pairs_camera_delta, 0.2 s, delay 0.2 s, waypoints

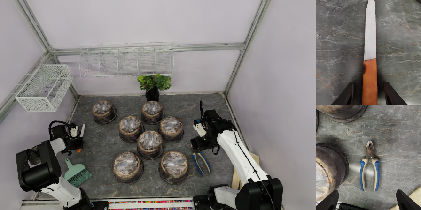R 222 207 808, -8 50 86, 95 -23 22, 87. L -479 233 975, -4 19 98, 99 -13 7, 47. Camera 893, -2 -65 -76

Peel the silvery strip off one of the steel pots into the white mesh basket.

R: position x=+0 y=+0 z=+1 rotation rx=+0.3 ry=+0.8 rz=-0.2 | L: position x=-3 y=+2 z=+1 rotation rx=+0.2 ry=-0.6 rz=-0.2 grip=+1
